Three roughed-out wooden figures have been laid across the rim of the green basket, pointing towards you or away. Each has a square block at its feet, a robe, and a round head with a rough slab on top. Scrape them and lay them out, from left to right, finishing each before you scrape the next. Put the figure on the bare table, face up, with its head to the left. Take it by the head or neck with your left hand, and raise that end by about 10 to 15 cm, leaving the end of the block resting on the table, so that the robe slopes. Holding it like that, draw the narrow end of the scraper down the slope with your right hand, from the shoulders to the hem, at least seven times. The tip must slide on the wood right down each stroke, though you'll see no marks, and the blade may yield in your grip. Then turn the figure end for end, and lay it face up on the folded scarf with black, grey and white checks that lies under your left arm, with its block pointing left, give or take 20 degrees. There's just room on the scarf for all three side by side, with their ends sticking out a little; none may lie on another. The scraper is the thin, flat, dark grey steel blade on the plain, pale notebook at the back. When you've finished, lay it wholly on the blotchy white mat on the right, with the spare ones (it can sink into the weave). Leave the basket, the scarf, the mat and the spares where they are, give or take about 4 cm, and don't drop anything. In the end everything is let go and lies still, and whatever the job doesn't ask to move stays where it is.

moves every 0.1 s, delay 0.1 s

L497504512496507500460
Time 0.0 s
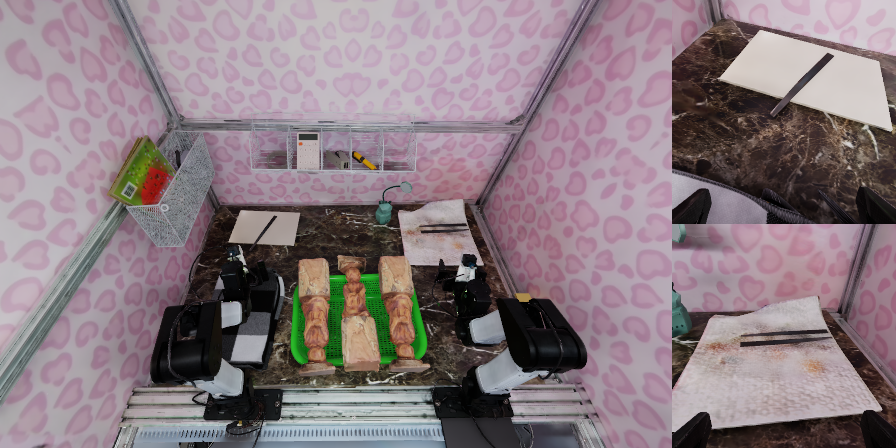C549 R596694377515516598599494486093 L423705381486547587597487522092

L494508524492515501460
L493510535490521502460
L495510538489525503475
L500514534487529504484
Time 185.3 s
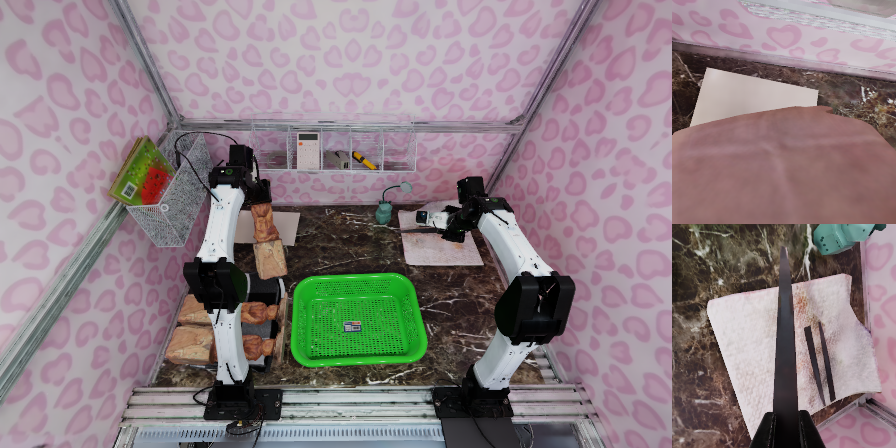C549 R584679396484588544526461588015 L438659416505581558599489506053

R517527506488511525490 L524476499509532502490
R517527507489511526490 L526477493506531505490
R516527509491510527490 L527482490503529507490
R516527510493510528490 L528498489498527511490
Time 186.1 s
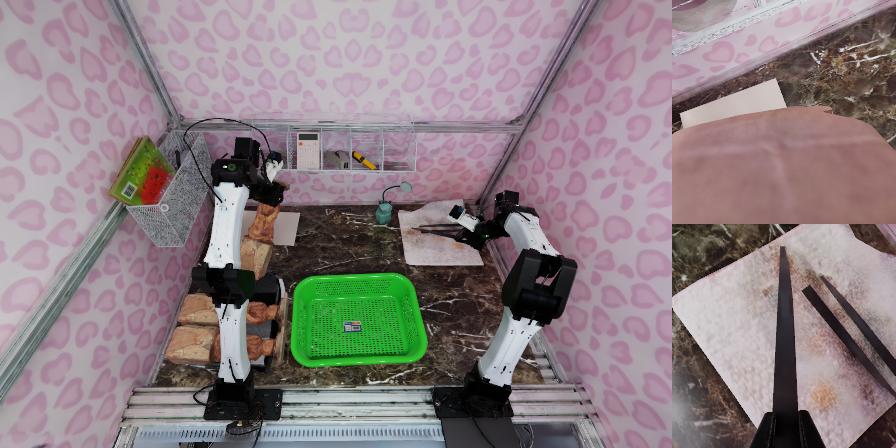C549 R603695400461583541561490579015 L451654408516584551591507460053

R496524509501501516490 L503525502495513516490
R490531506501498512490 L502528505496515517490
R486532502499497510490 L499526506496512515490
R489540499498497508490 L498532504494514516490
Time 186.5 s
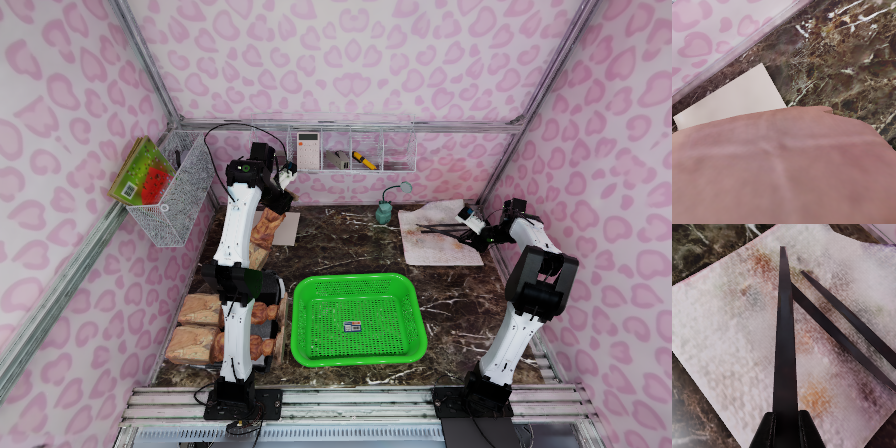C549 R607702403454577545565495576015 L454661406510590543582517446053

R492541498498498507490 L500532503494517517490
R494543497499498506490 L498537499491521518490
R494545497499497506490 L495541496489523518490
R495538496497498505490 L490540491487525516490
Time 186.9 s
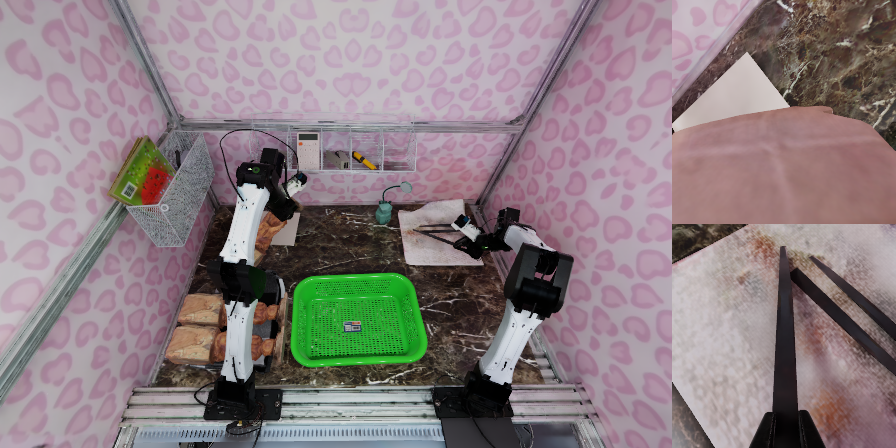C549 R606709403452574546565494576015 L456666405507592537572521434053

R496533493494498503490 L486541486485526515490
R496529491492499502490 L483536480485527513490
R496527489491499501490 L482534474484528512490
R496527489491499501490 L478526466485528509490
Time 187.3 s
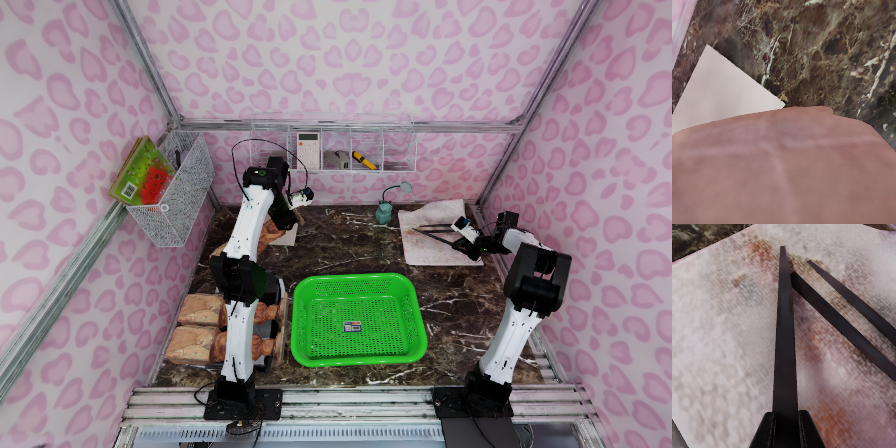C549 R606711405450571549564493576015 L456679400505598520549515414053

R496527489491499501490 L475510461488528507490
R496525488492499501490 L474496457491528505490
R497520489493499500490 L475489453493528505490
R498514490494499500490 L480491464495521504490
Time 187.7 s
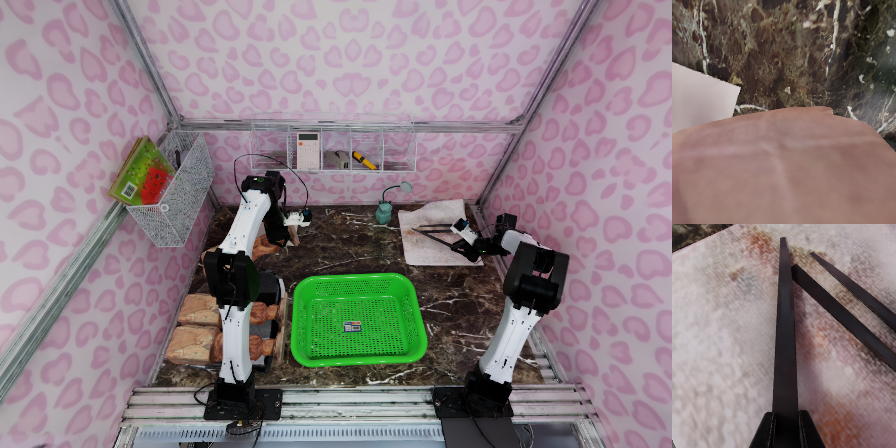C549 R606715405448571547564496576015 L451683389506600507525506403053

R498510491495499499490 L482496462494521504490
R499506492496500499490 L483500460493522504490
R499502495 L484502463493519505490
L484510464490514504490
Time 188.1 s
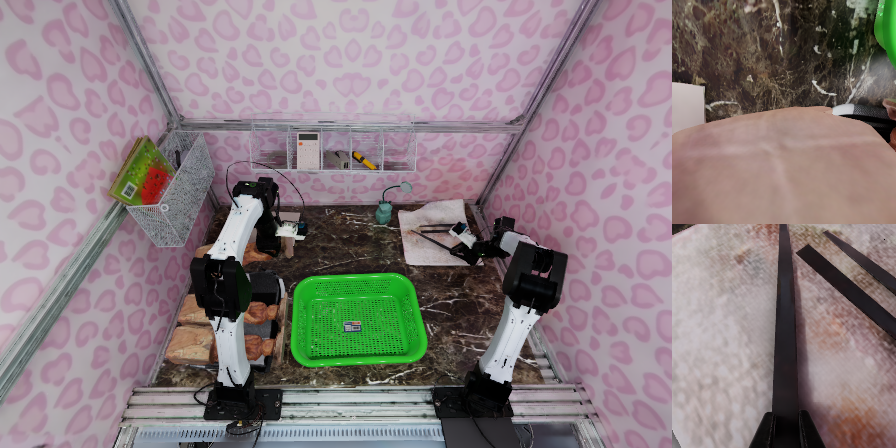C549 R606718402448573544564499577015 L449683380507600502507501400053

R500497501 L484518466488511505490
R500497502 L484524467486508505490
R500497501 L486532472487504505490
R500497501 L486536479489501504490
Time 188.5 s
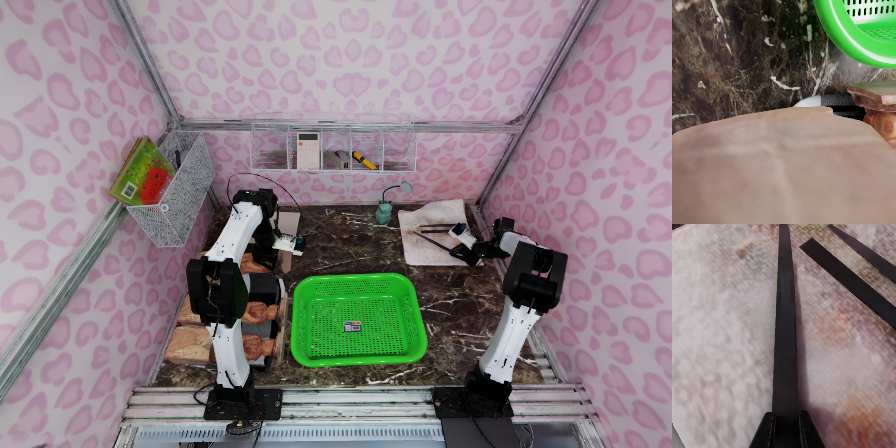C549 R606719402448574543564500577015 L448689371506599491496491400053

R500497501 L487536483491499504490
R500497501 L489534487493498502490
R500497501 L491531488494497501490
R500497501 L493525489495496500490
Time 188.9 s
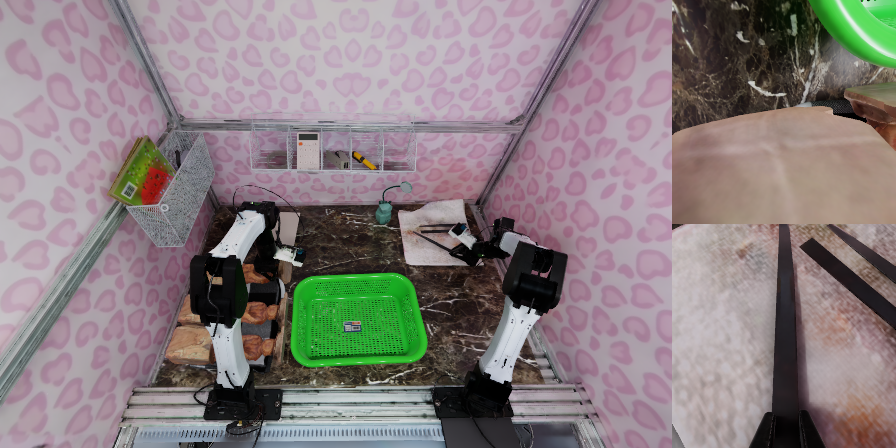C549 R606719402448574543564500577015 L446699368503599486495486401053

R500497501 L497526489494495497490
R500497501 L499526490494495494490
R500497501 L500527489493494493490
R500497501 L501523489493495493490
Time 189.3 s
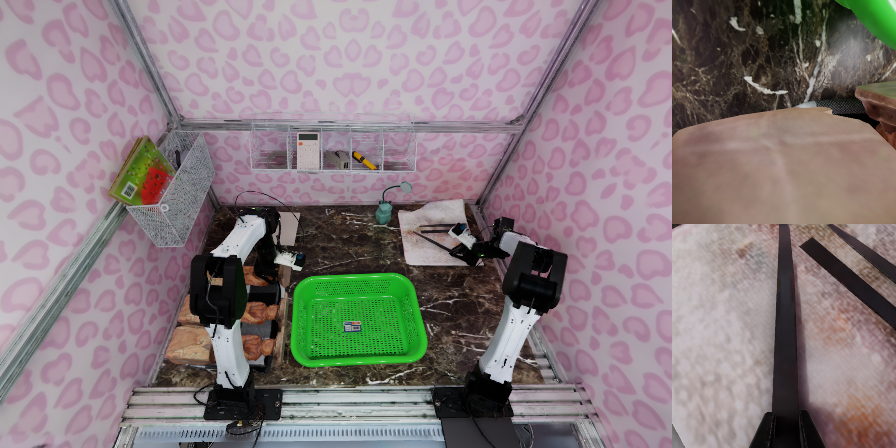C549 R606719402449574543564499577015 L446703368503599487496487401053

R500497502 L502522489493495492490
R500497502 L502522488493495492490
R500497502 L503524488493495491490
R500497502 L503522488493495491490
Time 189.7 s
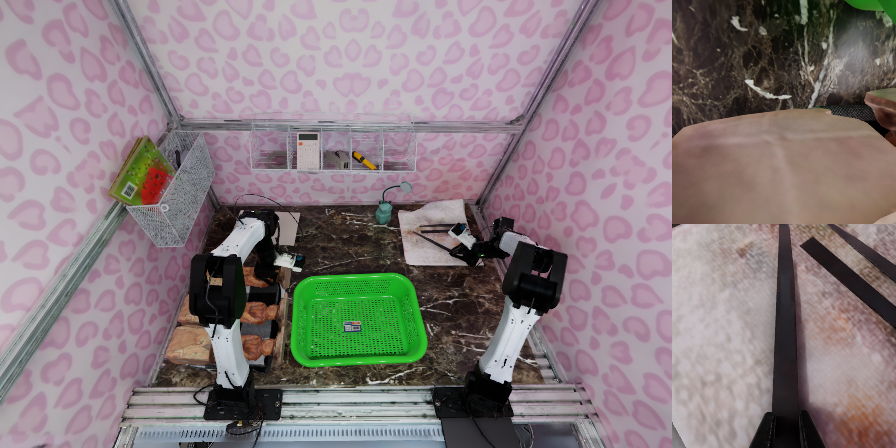C549 R606719402449574543564499577015 L446706368505599487497487401053

R500497502 L504521488493495490490
R500497502 L504522487492495490490
R500497502 L504520487492495491490
R500497502 L504518486492496492490
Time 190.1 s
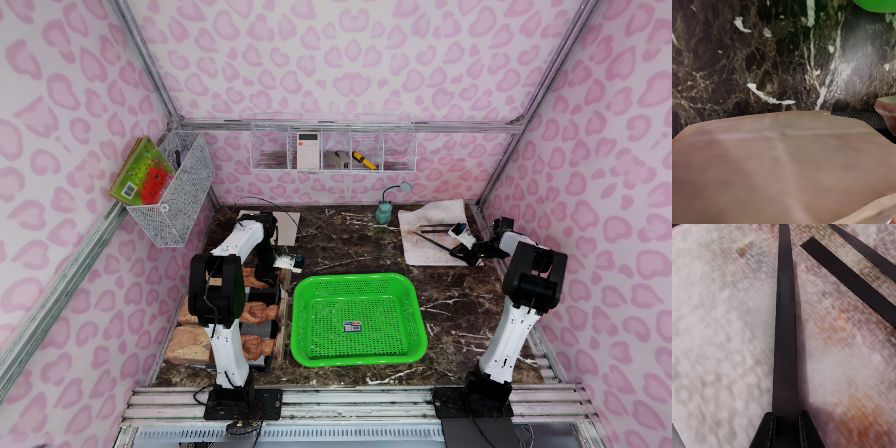C549 R606719402449574543564499577015 L446708368508599488498488401053

R500497502 L503516486492496493490
R500497501 L503515486492497493490
R500497501 L503514486492497493490
R500497502 L503514486491497493490
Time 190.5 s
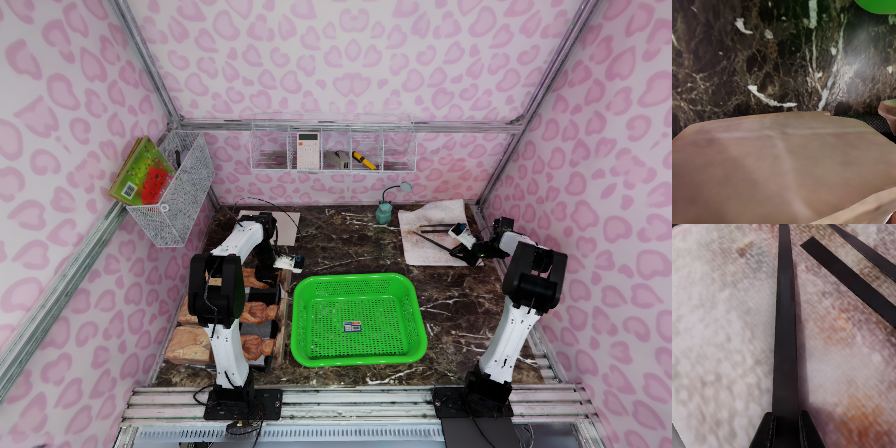C549 R606719402449575543564499577015 L446709368510599488499488401053

R500498502 L503513486492497494490
R500498502 L503511487492497496490
R501498501 L503510488492498498490
R501498501 L502507489493498499490
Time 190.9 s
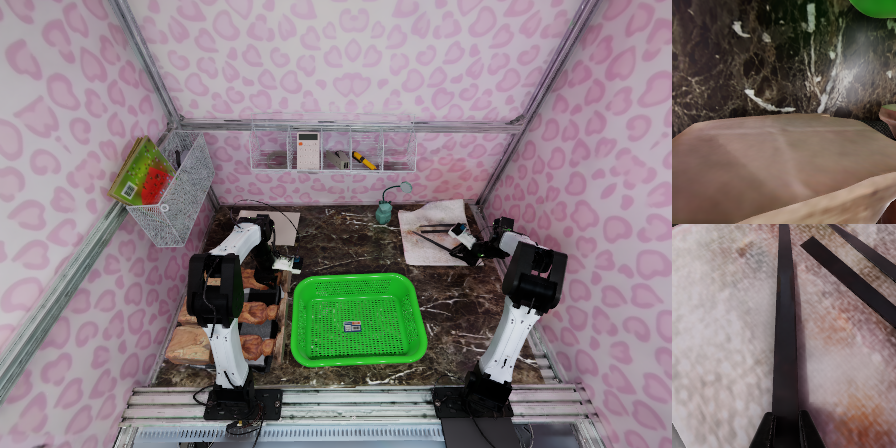C549 R606719402449575543564499577015 L446711367514598487499487401053

R501498501 L502505489493498499490
R501498501 L502502490494498499490
R501498501 L501500490495498500490
R501498501 L501500491495499500490
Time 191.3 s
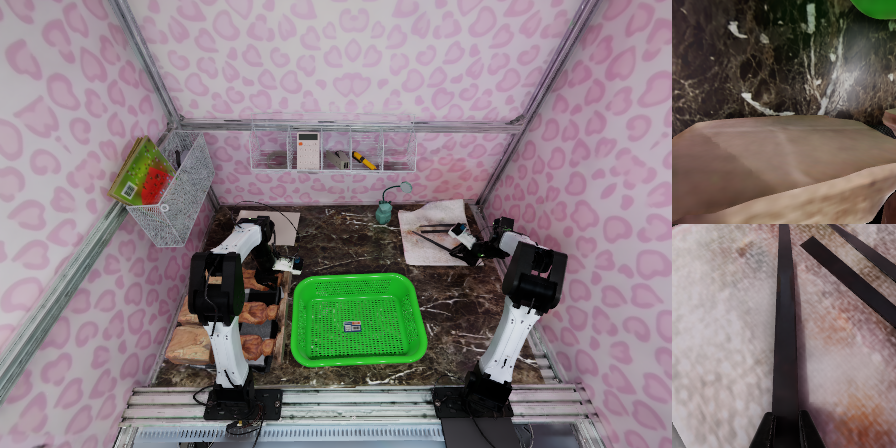C549 R606719402449575543564499577015 L447712367515598486499486401052

R501498501 L501500491495499500490
R501498501 L501500491495499500490
R501499501 L501499491496499500490
R501499502 L501499492496499500490
R500498502 L501499492496499500490
R500498502 L501499492496499500490
L501499492496499500490
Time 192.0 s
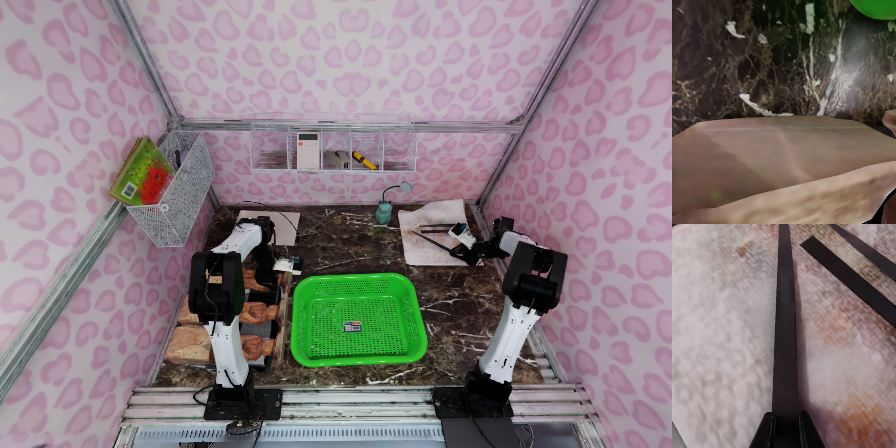C549 R606719402449575543564499577015 L447713367515598485499485401052

L501499493497499500490
L500499498
L499499506504501501490
L499500509505502501490
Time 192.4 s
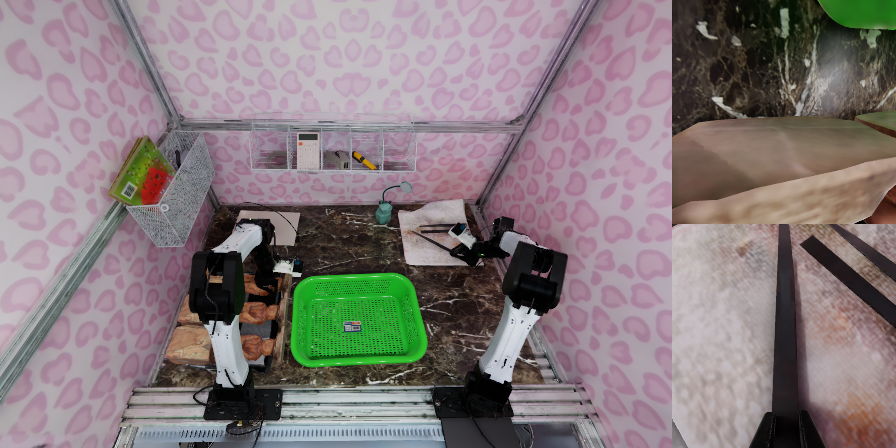C549 R606719402449575543564500577015 L447712363516596478502477403052

L499500509505502501490
R499500500500500501526 L499499509505502501534
R500500500500500501526 L499500509505502501534
R499499500500500501521 L499500509505502501529
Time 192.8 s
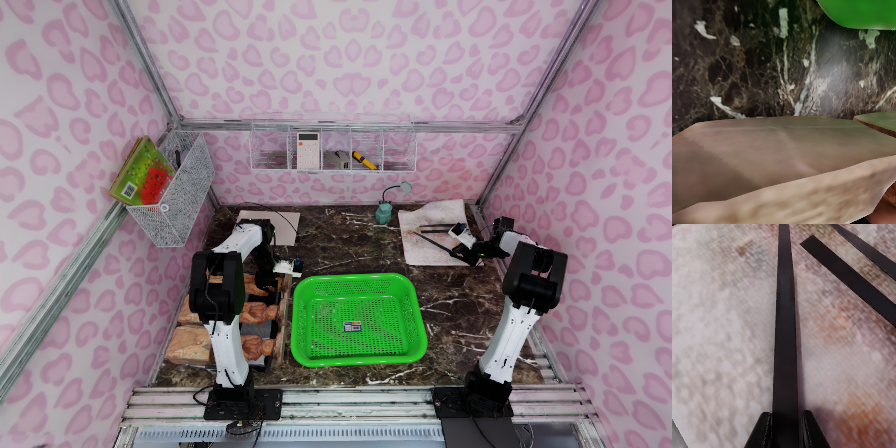C549 R606719401450575543564500577039 L447712361516596476504475403084

R499499501 L499500513507503501500
L499500514508504500500
L498499513507503501500
L498499510506503501500
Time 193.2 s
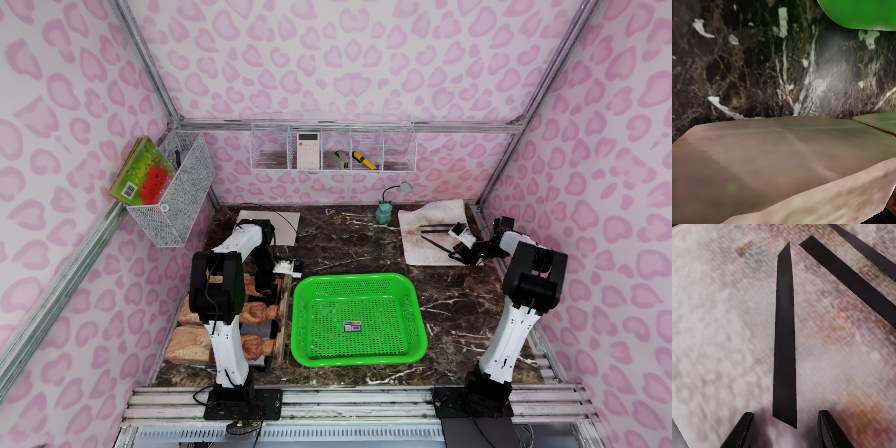C549 R606718402450575543564500577039 L447713362517596478503477403085

R499486499 L496477509504502501500
R500471498 L494455509503502501500
R501455498 L494434509503501500500
R501442497 L494423502502501500500
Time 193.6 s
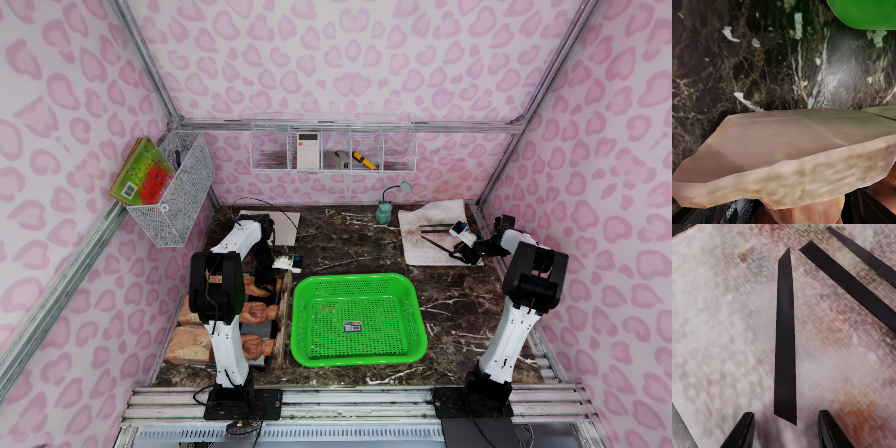C549 R606715402449575542564501576039 L447707367516597483501483402085

R500449495 L494445491
R499465492 L495470485495500501500
R498482490498499502500 L495492483493499501500
R498491491497499502500 L496498488494499501500
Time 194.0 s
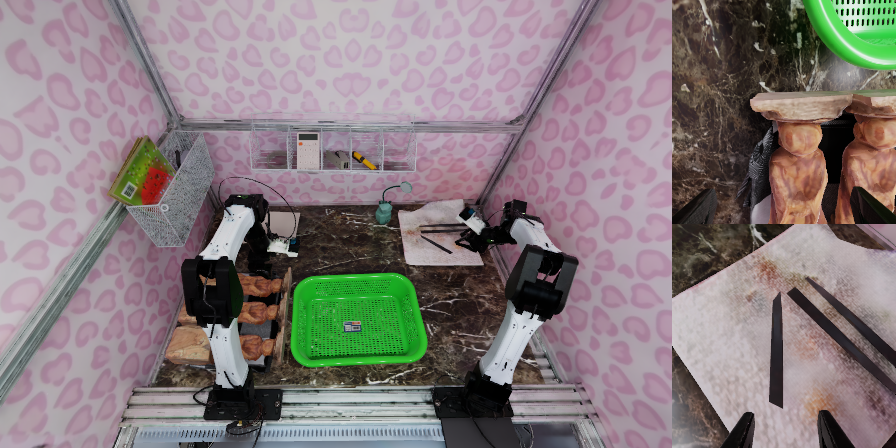C549 R607700403450575544565498576039 L446690369516598487500487401085

R499490494 L496499493496499500500
R500487497 L496499494497499500500
R500487498 L497499497
R501487497 L498500499
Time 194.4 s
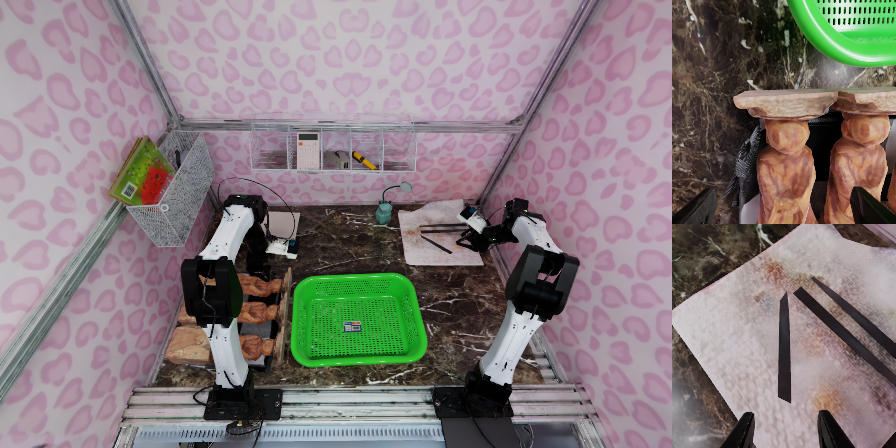C549 R606697401449575542565501576039 L445690367516597484501483401085

R501488497
R501490498
R500492498
R500493499
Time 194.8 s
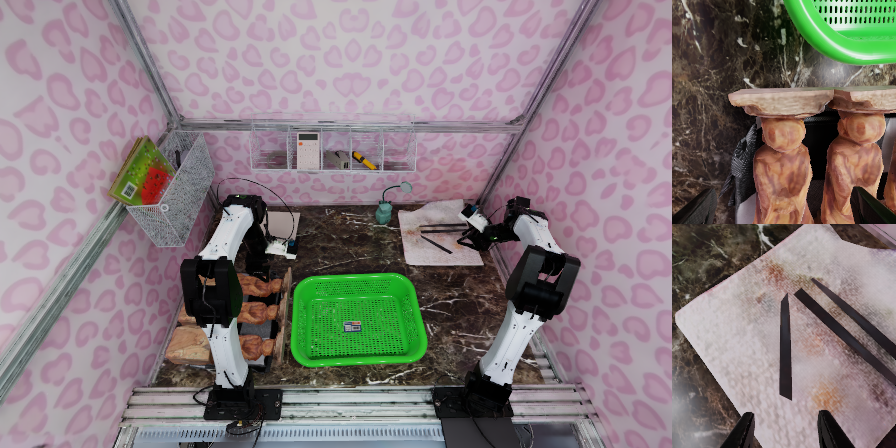C549 R606696401449575542565502576039 L445690366516597483501483402085

R500493499503498500500
R500493499503498500500
R500493500503498500500
R499495500
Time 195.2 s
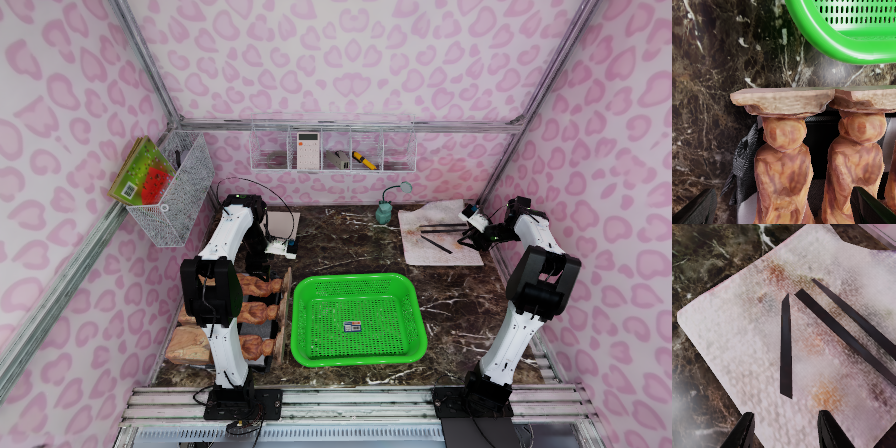C549 R607695401449575542564501576039 L445690366516597483501483401085

R499497500
hold
hold
hold
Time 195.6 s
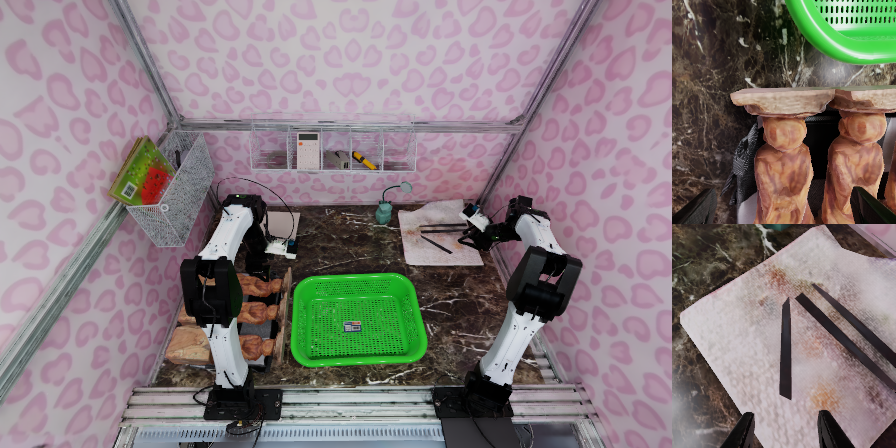C549 R606694401448574543563500577039 L445690366516597483501483401085

hold
hold
hold
hold
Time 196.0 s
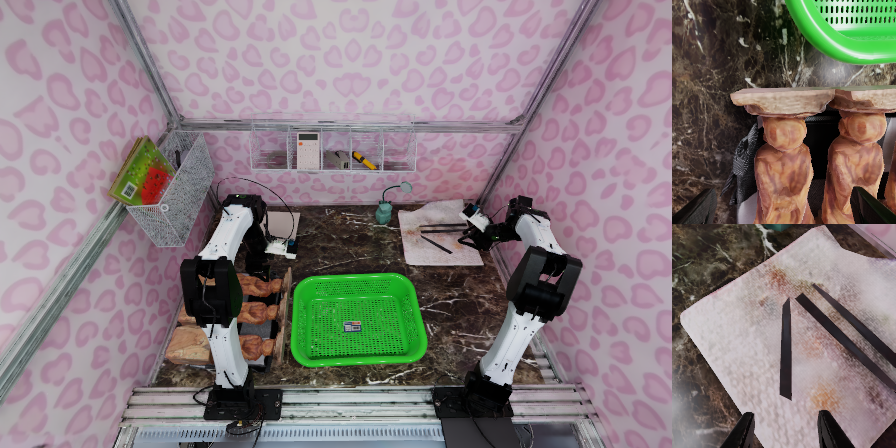C549 R606694401448574543563500577039 L445690366516597483501483401085

hold
hold
hold
hold
